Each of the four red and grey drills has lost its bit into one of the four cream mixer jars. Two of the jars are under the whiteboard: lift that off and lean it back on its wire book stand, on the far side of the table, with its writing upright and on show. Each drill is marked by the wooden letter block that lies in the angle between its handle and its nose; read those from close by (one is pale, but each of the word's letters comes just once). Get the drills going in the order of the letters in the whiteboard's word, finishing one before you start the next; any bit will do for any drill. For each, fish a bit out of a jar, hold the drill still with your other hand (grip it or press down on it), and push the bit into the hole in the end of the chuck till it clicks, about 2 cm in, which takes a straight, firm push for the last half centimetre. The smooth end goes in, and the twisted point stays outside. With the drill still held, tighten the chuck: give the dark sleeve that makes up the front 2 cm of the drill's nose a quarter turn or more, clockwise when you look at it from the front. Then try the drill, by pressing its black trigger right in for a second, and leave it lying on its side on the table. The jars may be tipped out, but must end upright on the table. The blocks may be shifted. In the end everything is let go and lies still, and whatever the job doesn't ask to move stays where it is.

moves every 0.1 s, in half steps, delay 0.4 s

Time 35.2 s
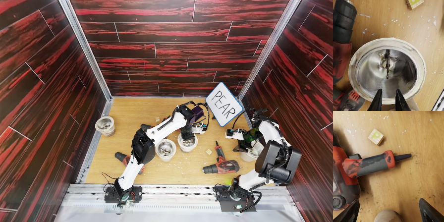C551 R601700345461592505519502598084 L530690352512599504518502402017

R487504399452474501500
R483502400453476504500
R482500403454478506500
R481496407456480508500
R479496408456482508500
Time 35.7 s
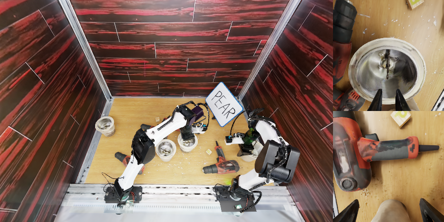C551 R604702339475596490501510599084 L530690352512599504518502402017

R477496409457484510500
R475496409457486510500
R475492416459488511500
R475488422462488512500
R474486426462490514500
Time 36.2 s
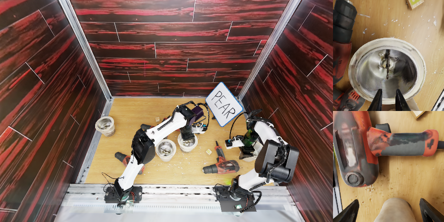C551 R606705335481597484494515599084 L530690352512599504518502402017

R474486426462490514500
R473486427462492514500
R473484427462492514500
R473484429464494513500
R477482434468496510500
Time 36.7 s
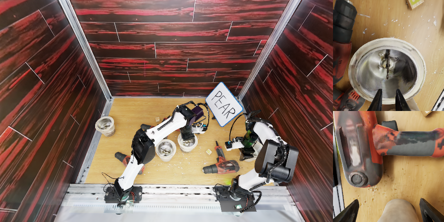C551 R606706334482597481492518598084 L530690352512599504518502402017

R480482443473498509500
R484484455477498507500
R488486464483500505500
R491488471487500504500
R493490479490500503500
